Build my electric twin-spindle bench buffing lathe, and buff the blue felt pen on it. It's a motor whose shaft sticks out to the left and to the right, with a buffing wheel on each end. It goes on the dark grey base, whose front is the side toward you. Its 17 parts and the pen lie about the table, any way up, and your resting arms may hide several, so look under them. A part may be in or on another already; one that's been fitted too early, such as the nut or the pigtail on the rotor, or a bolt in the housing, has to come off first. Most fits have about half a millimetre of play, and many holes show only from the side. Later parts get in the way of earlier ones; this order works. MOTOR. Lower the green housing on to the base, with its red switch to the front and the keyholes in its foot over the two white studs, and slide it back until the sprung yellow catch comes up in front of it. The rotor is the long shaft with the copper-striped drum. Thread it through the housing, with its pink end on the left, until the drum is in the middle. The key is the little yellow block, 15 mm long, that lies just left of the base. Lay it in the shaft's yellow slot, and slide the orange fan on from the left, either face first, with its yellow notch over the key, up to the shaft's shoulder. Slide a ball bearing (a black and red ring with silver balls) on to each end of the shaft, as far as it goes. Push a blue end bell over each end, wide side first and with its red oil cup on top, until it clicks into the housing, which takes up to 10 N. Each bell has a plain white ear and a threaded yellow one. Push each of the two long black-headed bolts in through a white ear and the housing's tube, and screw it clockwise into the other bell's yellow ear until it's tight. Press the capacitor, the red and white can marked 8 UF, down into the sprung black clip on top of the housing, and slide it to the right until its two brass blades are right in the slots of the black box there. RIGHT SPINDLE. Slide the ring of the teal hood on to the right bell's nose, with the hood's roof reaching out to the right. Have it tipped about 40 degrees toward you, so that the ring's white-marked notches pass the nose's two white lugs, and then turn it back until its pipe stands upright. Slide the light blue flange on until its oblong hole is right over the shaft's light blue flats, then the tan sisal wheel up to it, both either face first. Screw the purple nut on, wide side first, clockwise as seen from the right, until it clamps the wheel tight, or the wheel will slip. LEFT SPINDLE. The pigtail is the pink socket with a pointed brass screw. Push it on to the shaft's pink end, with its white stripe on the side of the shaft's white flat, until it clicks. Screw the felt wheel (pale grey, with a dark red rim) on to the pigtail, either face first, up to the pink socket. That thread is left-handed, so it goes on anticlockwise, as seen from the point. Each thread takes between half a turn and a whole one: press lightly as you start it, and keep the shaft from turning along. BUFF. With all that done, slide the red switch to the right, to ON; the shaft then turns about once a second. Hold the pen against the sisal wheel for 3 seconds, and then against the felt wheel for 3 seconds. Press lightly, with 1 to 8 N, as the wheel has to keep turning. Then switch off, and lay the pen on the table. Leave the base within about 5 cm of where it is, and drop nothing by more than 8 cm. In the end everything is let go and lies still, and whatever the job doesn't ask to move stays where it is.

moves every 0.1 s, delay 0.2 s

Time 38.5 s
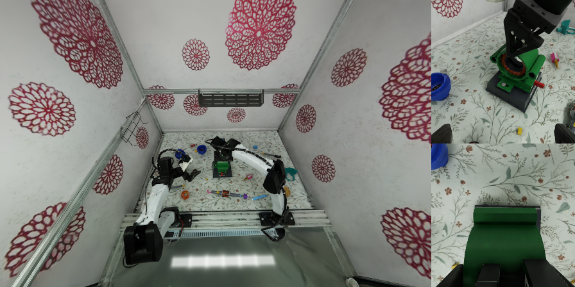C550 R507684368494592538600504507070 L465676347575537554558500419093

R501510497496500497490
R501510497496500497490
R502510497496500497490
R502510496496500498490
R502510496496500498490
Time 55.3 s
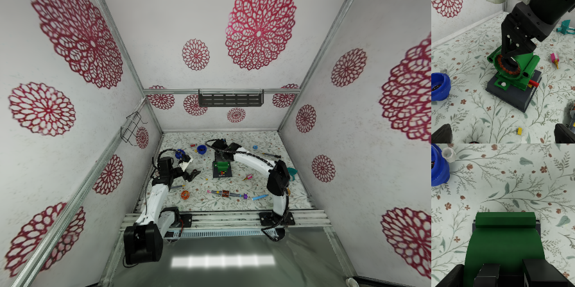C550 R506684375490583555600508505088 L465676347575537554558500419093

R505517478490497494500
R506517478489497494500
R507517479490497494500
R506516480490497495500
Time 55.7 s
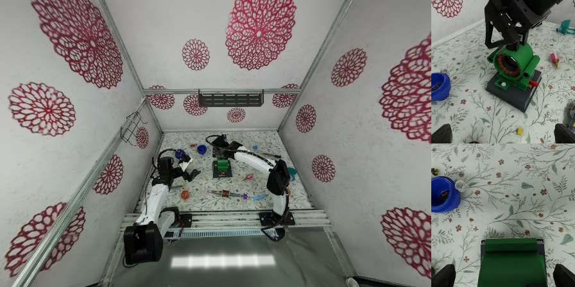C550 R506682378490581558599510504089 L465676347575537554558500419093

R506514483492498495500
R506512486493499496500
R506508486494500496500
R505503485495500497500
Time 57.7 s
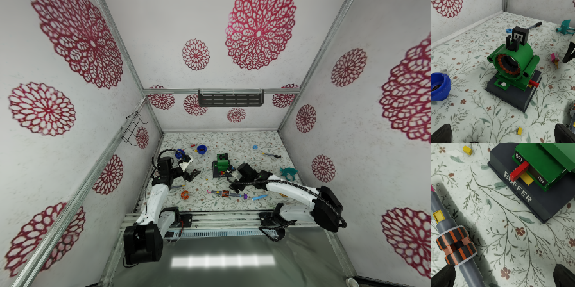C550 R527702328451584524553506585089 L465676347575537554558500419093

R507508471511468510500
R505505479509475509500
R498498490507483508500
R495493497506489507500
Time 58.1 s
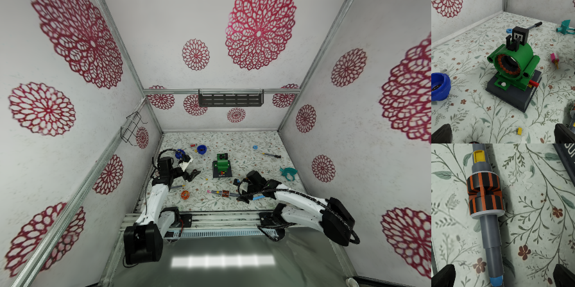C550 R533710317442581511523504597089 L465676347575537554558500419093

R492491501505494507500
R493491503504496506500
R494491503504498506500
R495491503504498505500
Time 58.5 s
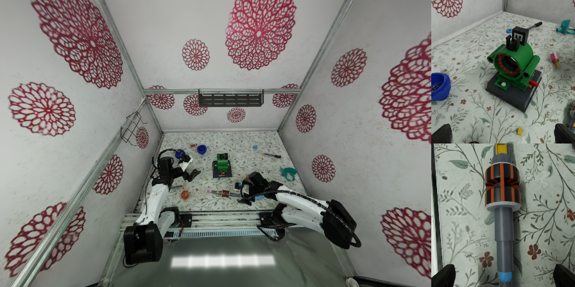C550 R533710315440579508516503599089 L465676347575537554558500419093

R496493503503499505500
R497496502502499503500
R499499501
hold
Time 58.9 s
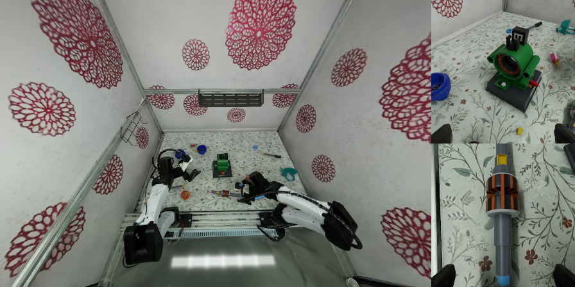C550 R532708316436576509514500599089 L465676347575537554558500419093

hold
hold
hold
R499499503500502500460
R497497506502503501460
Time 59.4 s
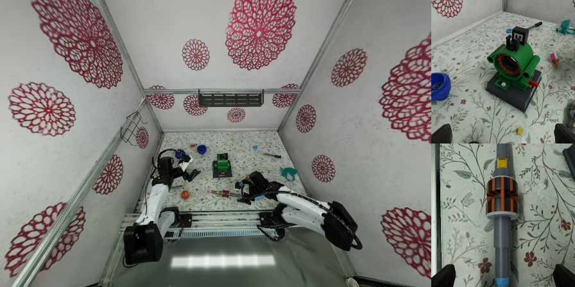C550 R532708316436576509514500599089 L465676347575537554558500419093

R490504506502502502467
R483512505501501501487
R481521503500501499493
R480524503500500499500
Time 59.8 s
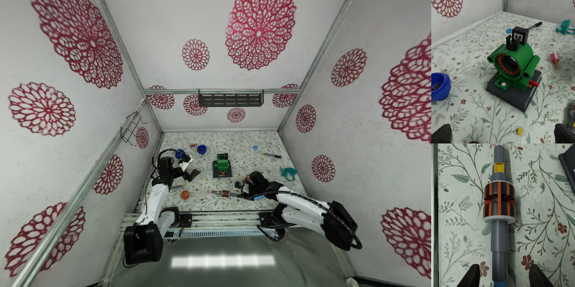C550 R530709317434575509514500599038 L465676347575537554558500419093

R483518505
R486512507502502500500
R490504507503502500500
R493500507503503500500
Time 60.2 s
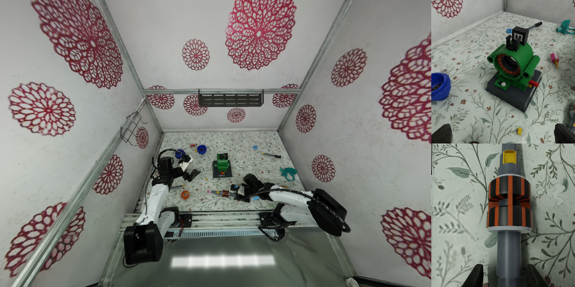C550 R525717316436576506511502599038 L465676347575537554558500419093

R496499506503503500500
R497500505502502499500
R499501503
R499501503
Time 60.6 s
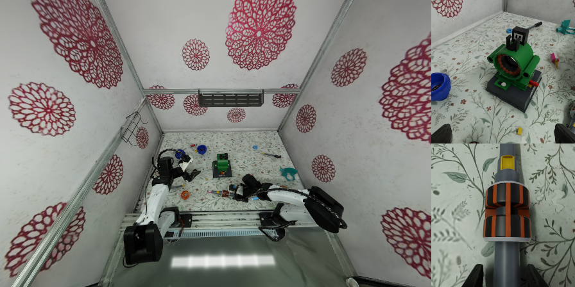C550 R524717317435575507512501599038 L465676347575537554558500419093

R499501502
R499500502
R499499502
R498498502
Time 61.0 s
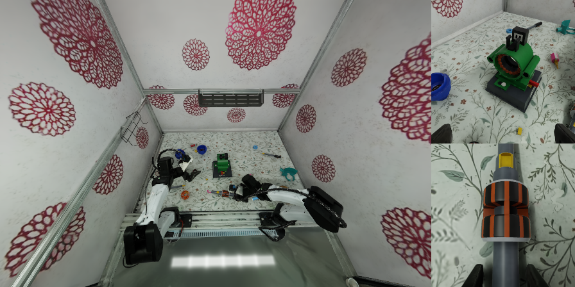C550 R524718317436577508513500599038 L465676347575537554558500419093

R498498502
R498497501
R498497501
R499498501
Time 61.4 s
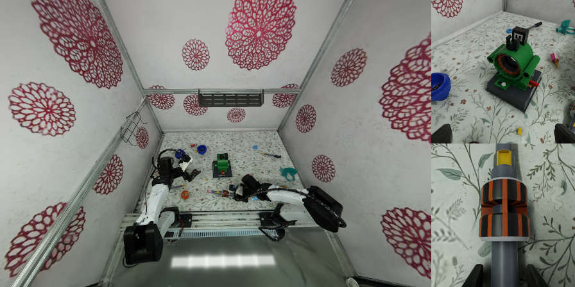C550 R524718317437577509513500599038 L465676347575537554558500419093

R499498500
hold
R499499500500500501462
R500500500500500501462
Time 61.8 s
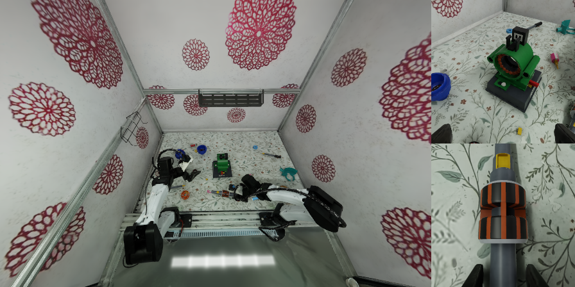C550 R524717317436576509513500599038 L465676347575537554558500419093

R500500500500500500480
R500500499500500500479
R500500500500500501479
hold
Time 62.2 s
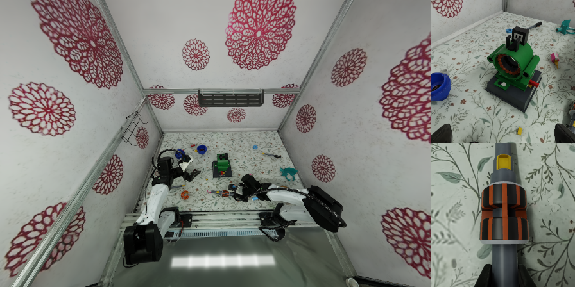C550 R524717317436576509513500599022 L465676347575537554558500419093

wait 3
R504490497498500499490
R508480495497500497490
R506462495497499497490
R501447498499497499490
R505449498500494500490
R512460494499491499490
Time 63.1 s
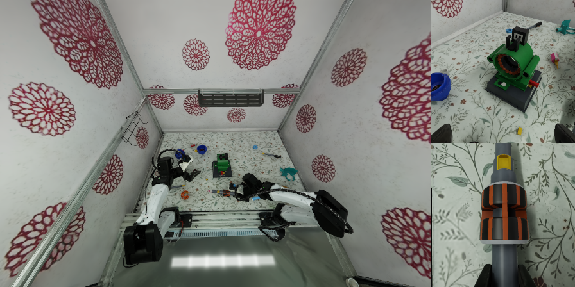C550 R524707317436576509513499599022 L465676347575537554558500419093

R528474495498489497490
R538479497498487496490
R550475509500488497490
R556469514501488499490
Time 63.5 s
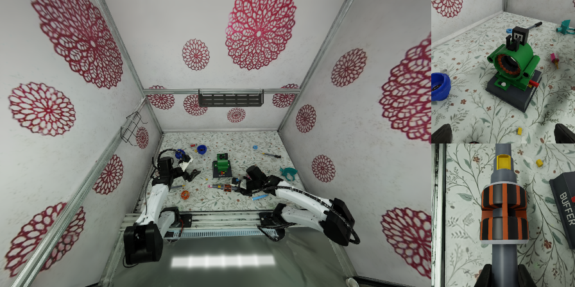C550 R530696321436576509510497599022 L465676347575537554558500419093

R560469521500488500490
R559473522498487500490
R555482524495486501490
R550485526494487502490
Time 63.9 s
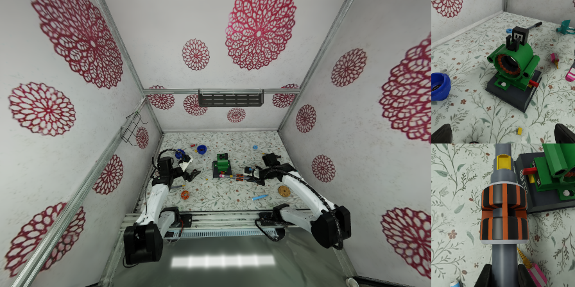C550 R551687337439578514511491599022 L465676347575537554558500419093

R542491530494487504490
R535494534494489506490
R522502533494490507490
R512508531494492507490
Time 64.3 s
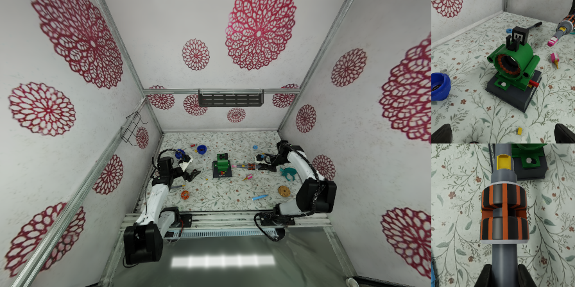C550 R569685355441580510505491599022 L465676347575537554558500419093

R496517526493492507490
R487522524492493507490
R478521518493495507490
R473517514494497507490
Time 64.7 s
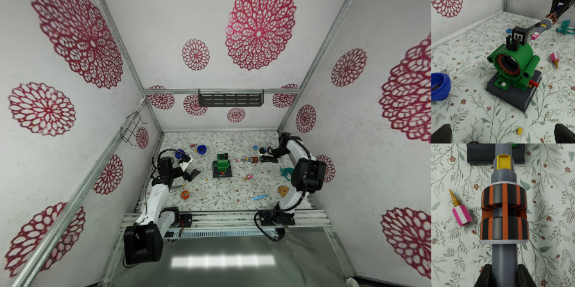C550 R575692370440580506500492600022 L465676347575537554558500419093

R468506503495497506490
R465499498495498506490
R472496493494499506490
R482496490493500506490
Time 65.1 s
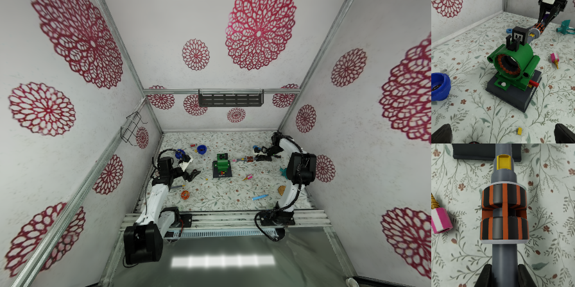C550 R567698376440580503494491599022 L465676347575537554558500419093

R491496489492501506490
R493496487492501506490
R493496487492501506490
R493496487492501506490
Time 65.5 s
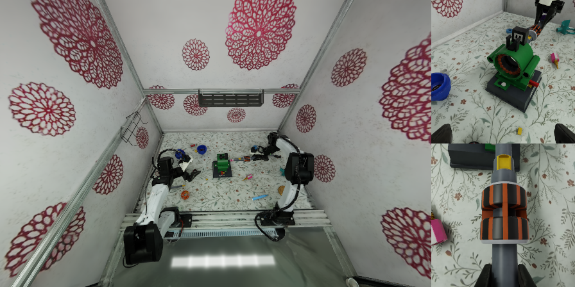C550 R564698376440580503493491599022 L465676347575537554558500419093

R494497487492500505490
R496498488493500504490
R497499491494500502490
R499500494496500501490
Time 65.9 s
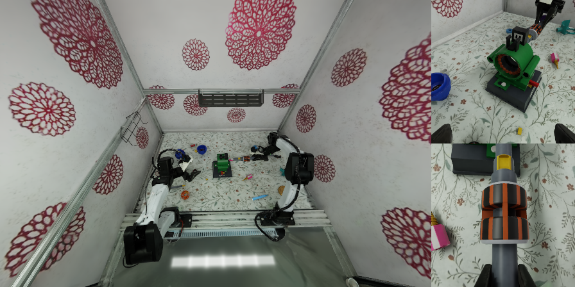C550 R563697375437577501494494600022 L465676347575537554558500419093

R500501497
hold
hold
hold
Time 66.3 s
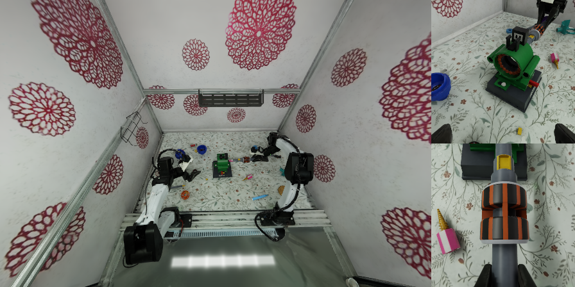C550 R562697373436576498494498600022 L465676347575537554558500419093

R500500502
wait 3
R491500502500502500490
R481501503499504501490
R467500502500503501490
R455500499
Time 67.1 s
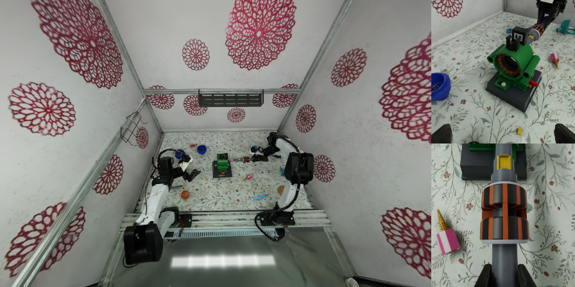C550 R561697374436577499496498600022 L465676347575537554558500419093

R450498497
R450494497
R456490499504501501490
R461488500506500501490
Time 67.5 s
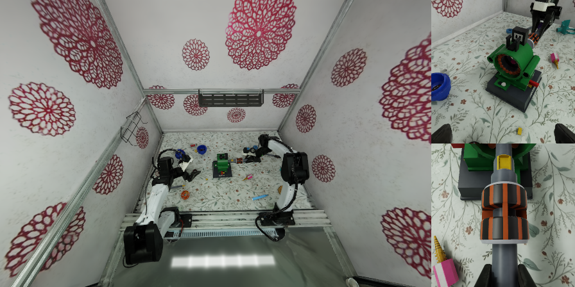C550 R546700371436577494494503600022 L465676347575537554558500419093

R476488502506501501490
R489489504506501501490
R498489504506502501490
R499490503506501501490
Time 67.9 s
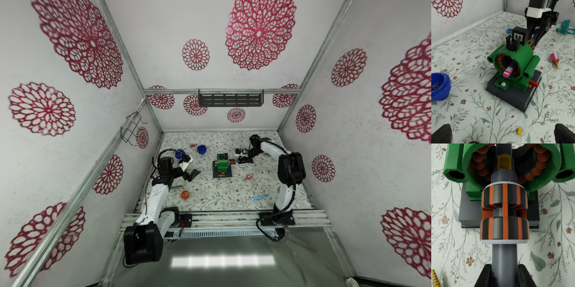C550 R536699370436576493493503600022 L465676347575537554558500419093

R500490503506501501490
R500490503506501501490
R500491502505501500490
R500494502504500500490
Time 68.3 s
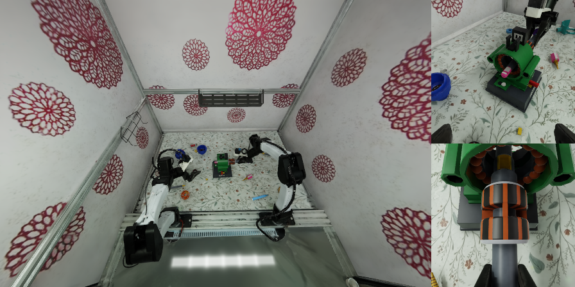C550 R536698371435576495494501600022 L465676347575537554558500419093

R500499502
R501503501
R501503500
R501503500
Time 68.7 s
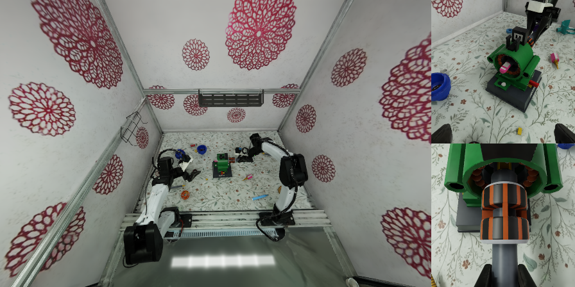C550 R536696371434575498494497600022 L465676347575537554558500419093

R501503500
R501503500
R501502500
R501502500
R501502500
hold
R494501501
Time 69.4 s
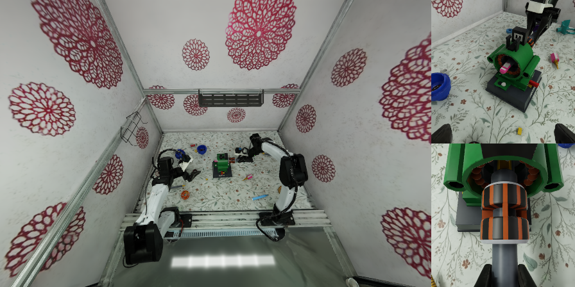C550 R536696371435576498494497600022 L465676347575537554558500419093

R487501501500501499490
R481501501
R476501500
R476500501
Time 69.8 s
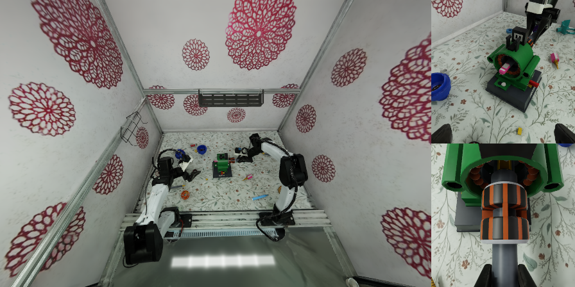C550 R534697371436577499494497600022 L465676347575537554558500419093

R477500502
R478500503
R475500502
R476500502500500501490
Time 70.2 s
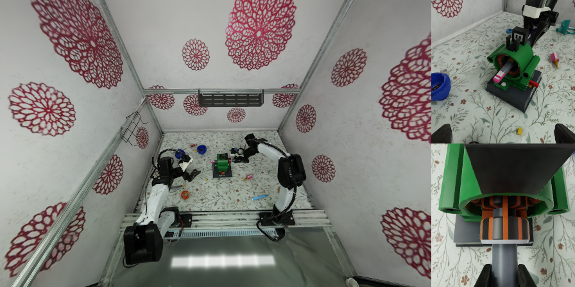C550 R528697370436577499495497600022 L465676347575537554558500419093

R478500501
R483500502
R488500502
R491500502
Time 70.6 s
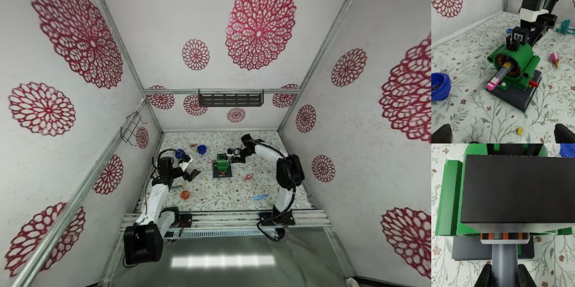C550 R523697370436577500495496600022 L465676347575537554558500419093

R492500502
R492500502
R492500502
R494500502
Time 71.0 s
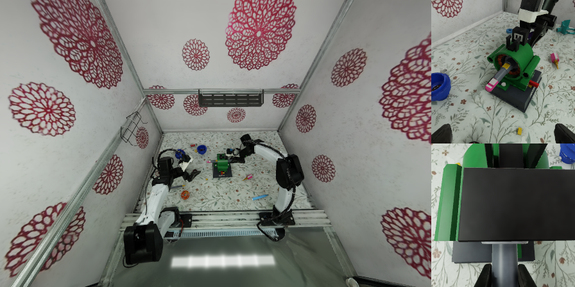C550 R522697370436577500495497600022 L465676347575537554558500419093

R496499502
R498499501
hold
hold
